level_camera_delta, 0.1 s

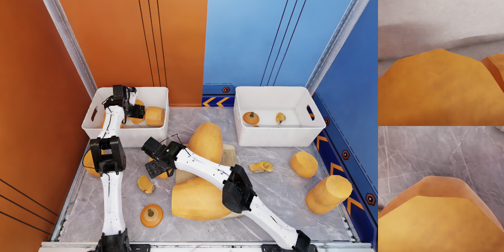R -130 820 463, -25 91 34, 84 2 54, 89. L -287 783 771, 13 77 62, 98 -1 -19, 87. Camera 873, 0 76 65, 100 1 0

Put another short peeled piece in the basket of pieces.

R494482523511505506469 L494490528515498503471
